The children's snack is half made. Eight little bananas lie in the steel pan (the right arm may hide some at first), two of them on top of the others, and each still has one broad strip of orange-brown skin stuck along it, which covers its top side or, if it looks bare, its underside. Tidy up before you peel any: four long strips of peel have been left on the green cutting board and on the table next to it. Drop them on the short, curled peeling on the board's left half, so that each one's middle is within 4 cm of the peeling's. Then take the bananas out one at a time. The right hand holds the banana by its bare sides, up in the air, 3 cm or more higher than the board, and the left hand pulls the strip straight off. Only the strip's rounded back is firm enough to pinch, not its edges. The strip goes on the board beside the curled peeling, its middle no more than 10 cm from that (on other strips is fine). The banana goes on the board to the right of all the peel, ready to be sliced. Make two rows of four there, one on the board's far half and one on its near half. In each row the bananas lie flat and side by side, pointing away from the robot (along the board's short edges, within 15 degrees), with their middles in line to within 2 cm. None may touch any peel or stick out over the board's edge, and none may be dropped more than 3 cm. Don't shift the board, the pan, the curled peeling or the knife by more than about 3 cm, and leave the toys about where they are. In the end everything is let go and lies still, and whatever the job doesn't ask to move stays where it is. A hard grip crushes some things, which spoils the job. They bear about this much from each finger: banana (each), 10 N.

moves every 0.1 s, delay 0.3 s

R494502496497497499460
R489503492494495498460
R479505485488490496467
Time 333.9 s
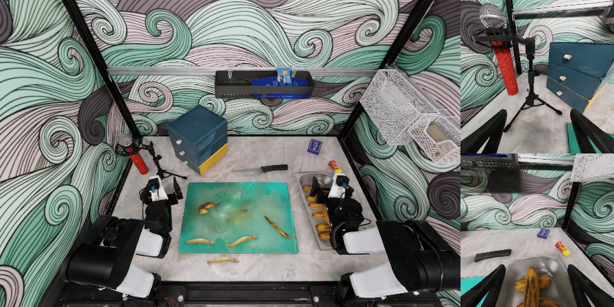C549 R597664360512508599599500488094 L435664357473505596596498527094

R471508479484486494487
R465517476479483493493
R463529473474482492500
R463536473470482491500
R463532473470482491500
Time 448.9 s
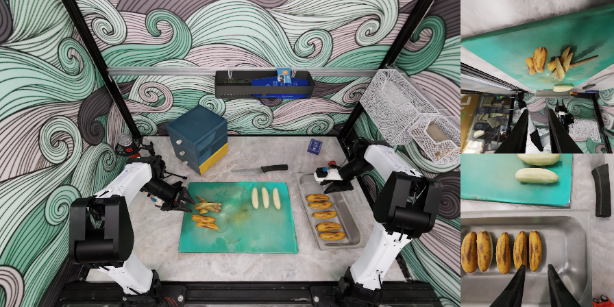C549 R597678357455589498496500600034 L468671331567573487517501598028

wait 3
R501512501
R501523501
R501536500
R501545500500499499500
R502540502
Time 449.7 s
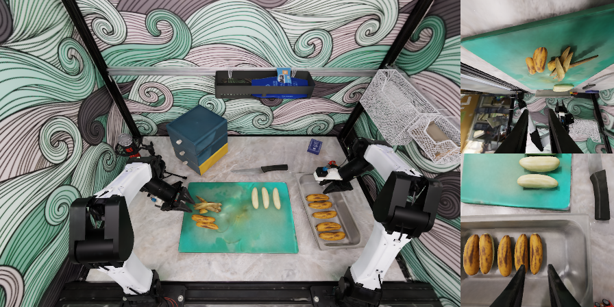C549 R596679357454589497496501600034 L468671331567573487517501598028

R503532505503499499500
R503523505504499498500
R502520504503500498500
R501517502
R502516500
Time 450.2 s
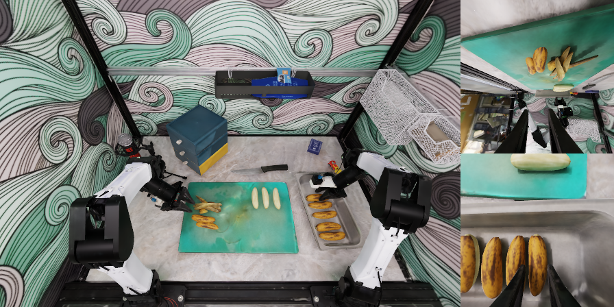C549 R596691356453588495495503600034 L468671331567573487517501598028

R502512499
R501509499
R501507499
R501507498
R501507498
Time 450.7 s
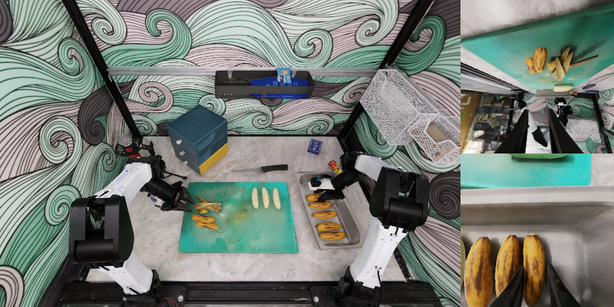C549 R596695357453588497495501600034 L468671331567573487517501598028

R501507498
R501506498500500499495
R501504499500500499495
R501502499500500499495
R502501500500500499495
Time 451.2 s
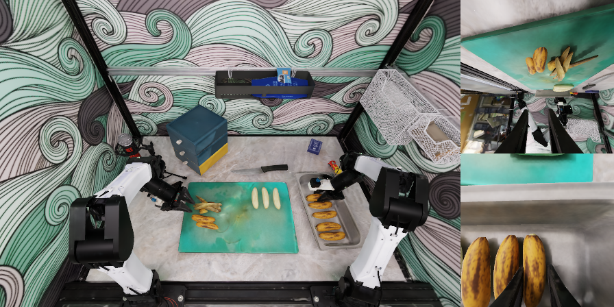C549 R596696356454589497495501600032 L468671331567573487517501598028

R502500500500500500495
R501500500500500500495
hold
hold
hold
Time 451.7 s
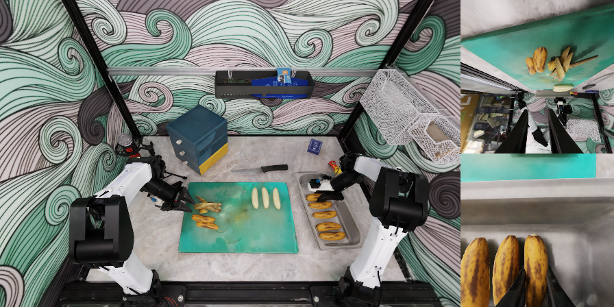C549 R596696356454589497495501600026 L468671331567573487517501598028

R500496500500499500495
R500492500500500500509
R500478500
R500463500
R498449500502501500500
R496441498504503501500
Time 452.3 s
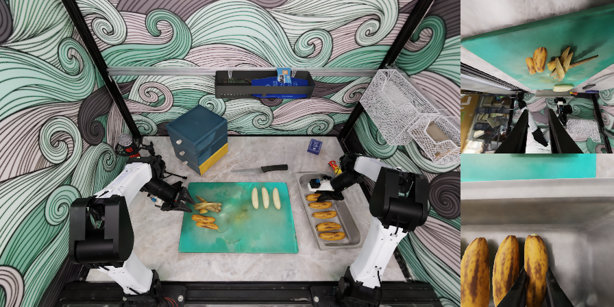C549 R596696356454589497495501600025 L468671331567573487517501598028

R494435495505505501500
R494447495504505501500
R486451493506508502500 L507498501501502499500
R478454489508512504500 L515495502503505497500
R476456487509513505500 L518494503504506496500
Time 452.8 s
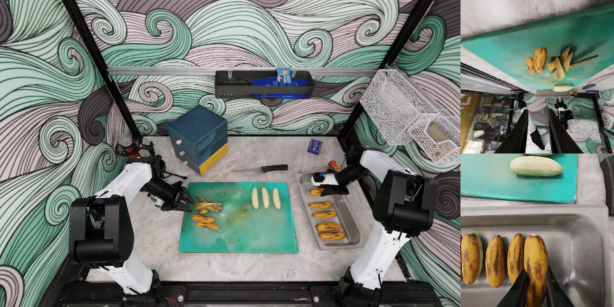C549 R596684357455589500497498600025 L468671331567573487517501598028

R467459488512514505500 L529491505505509494500
R463465490515516505500 L537488507506511492500
R461473490514516506500 L541487508507512491500
R460477492515516506500 L543485508508512490500
R459481496517517506500 L543485508508512489500
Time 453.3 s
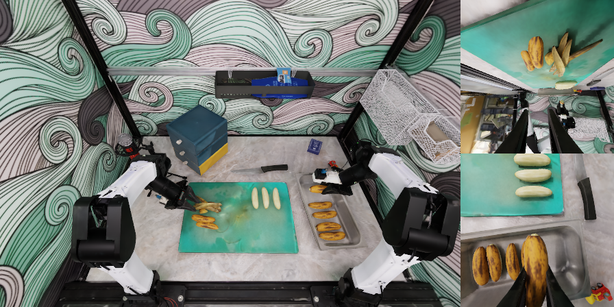C549 R589671350456589514511490599025 L475669332567572484526496596028

R457486496517518506500 L544485508508512489500
R458487496518518506500 L544485508508513489500
R461486500519520505500 L544485508508513489500
R462485502519521505500 L544484508508513489500
R475483509517517505500 L531489506505509491500
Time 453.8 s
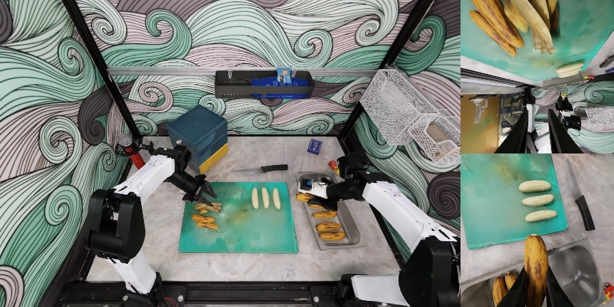C549 R574670340457586528525481595025 L490664335570568479541485590028

R475482510517518506500 L531489505505509491500
R473483509518520506500 L533490504505511490500
R464484502519520506500 L540488505507513490500
R474481506517516506500 L532490502505510491500
R479478515518519508500 L528494499504510492500
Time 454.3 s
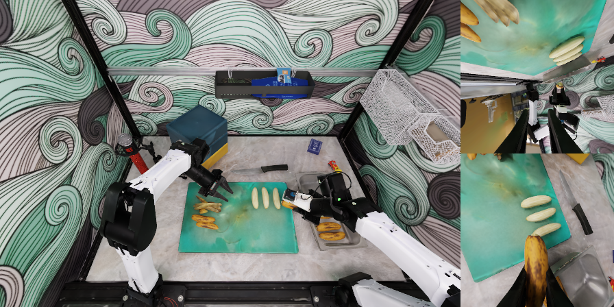C549 R559672333463581545540469587025 L504659338572564474553473580028

R480477519518520509500 L525496498504509492500
R475479515518517508500 L526498500504509492500
R476481513516515509500 L525499498504509492500
R482481515515515509500 L523498499504508492500
R489479515513512509500 L516497501503505493500
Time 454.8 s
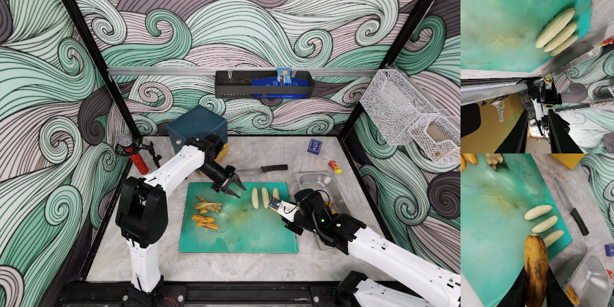C549 R548674329470576558549460578025 L515658338573561469561464571028

R488479515512510509500 L514497501503504494500
R488479514512509509500 L513498500502504494500
R485481512511508508500 L514498500502505494500
R485481511511507508500 L515499500502505494500
R485480511511507509500 L514500500502505494500
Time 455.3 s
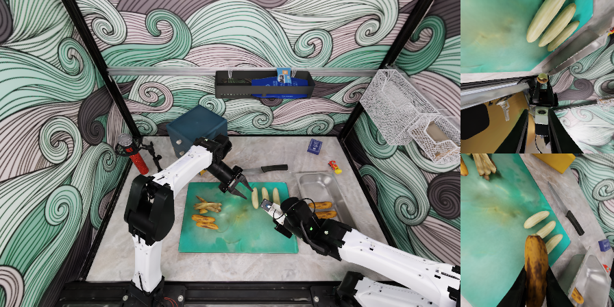C549 R544674330476572565556455570025 L520658338573560466564460566028

R485478512511507509500 L514499499502505494500
R487478511511506510500 L512499499502504495500
R489477512510505509500 L509498500501502495500
R490476511509504510500 L507498500500502496500
R491478510508503509500 L506498500500501496500
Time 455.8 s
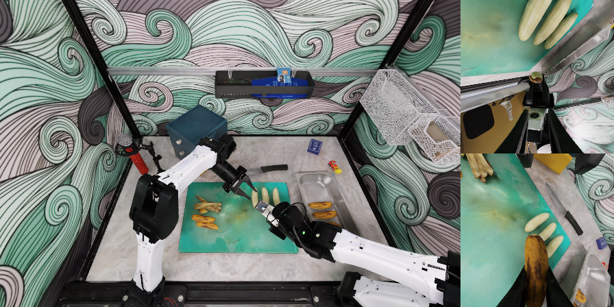C549 R541676330480569569559452565025 L524658338572559464566456561028

R491478509508503509500 L505498500500501496500
R491478509508502508500 L505499500500501496500
R492480508507502508500 L504499499500501497500
R493483507505501506500 L503500499
R495486505504501505500 L502502499
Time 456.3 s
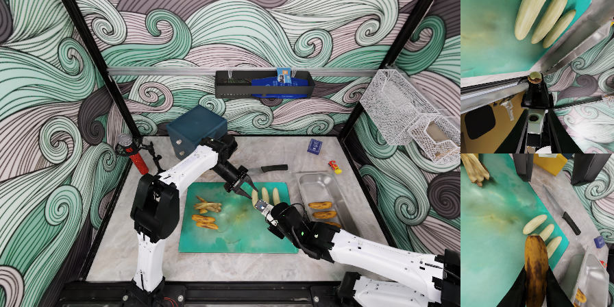C549 R541675331480567571561452563025 L524658338573558464566455561028

R496490503503500503500 L501502499
R497493502 L500503500
R498496501 L499502500
R499498500 L499502499
L499502499
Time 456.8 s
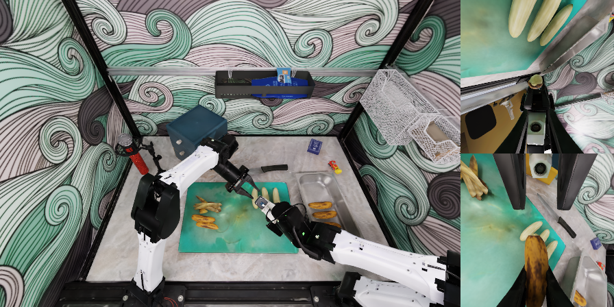C549 R539671333477562575565452559025 L525657338574556464565453560028

hold
hold
hold
hold
L505504497500500499500
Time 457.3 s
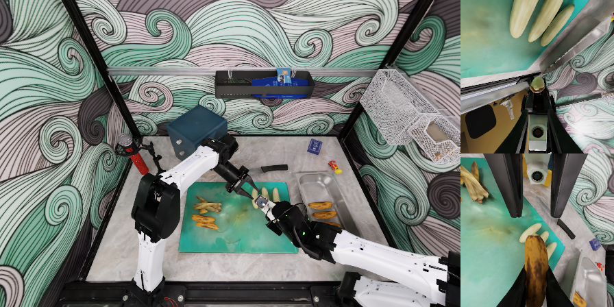C549 R539670333477561576565452559025 L525658338574556463565453560029

L511508494501501498500
L517511491502501497500
L520508492503501496500
L519503495503500495500
L515497499504499495500
L513496500503499496500
L511495499502499497500
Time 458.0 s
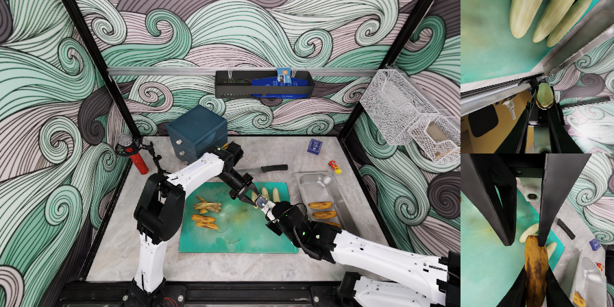C549 R539670333477561575565452559025 L530664334573556461567454558029

L509494498502499498500
L506493499
L503492501
L502491501
L501491501
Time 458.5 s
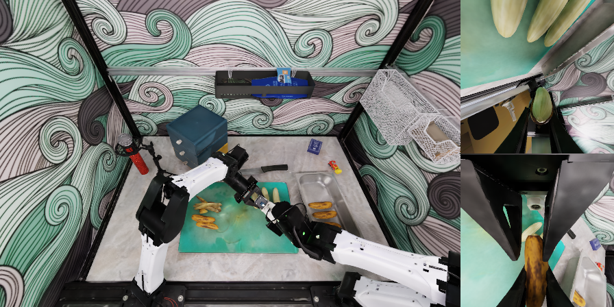C549 R539670333477562575564452559025 L534667332574554461566451558029

L501491501
L501491501
L500491501502499499495
L500491500502499499495
L500492500502500499495
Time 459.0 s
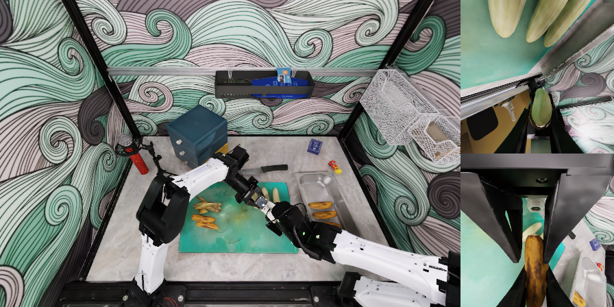C549 R539670333477562575564452559025 L534667333575554462565451558029

L500495500501500499495
L500499501500500500495
L500501501500500500495
L500501501500500500495
L500501501500500500495
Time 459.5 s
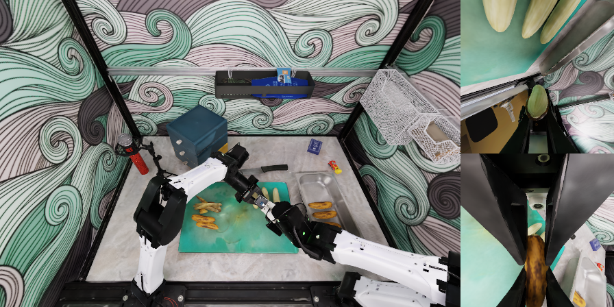C549 R539670333477562575564452559025 L534664332576554463564450558021

hold
hold
hold
L500500500500500500495
L500498499500500500509
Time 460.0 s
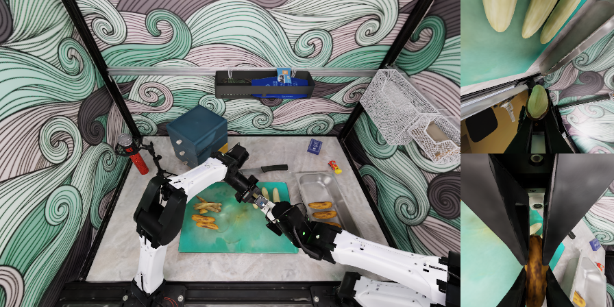C549 R539670333477561575564452559025 L534664332576554463564450558016

L499496497
L499494496
L499493495
L498492495
L498493495
L499494495
L499494495
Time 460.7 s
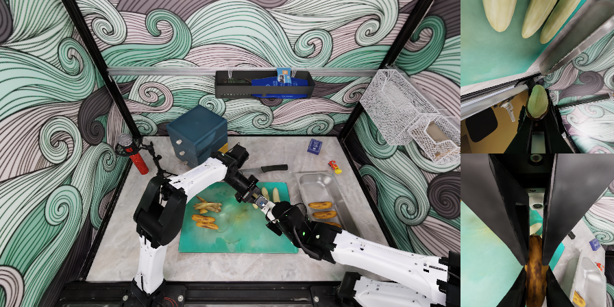C549 R539670333477561576565452559025 L534664332576554463564450558016

L499495495
L499495495
L499496496
L500498498
hold
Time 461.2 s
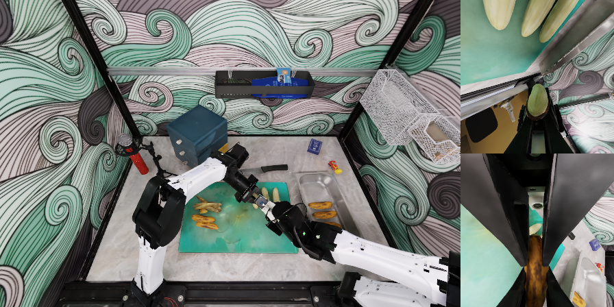C549 R539670333477561576565452559025 L534663332576554463564449558016

L499504500
L500504500
L500503500
L500502500
L500502500
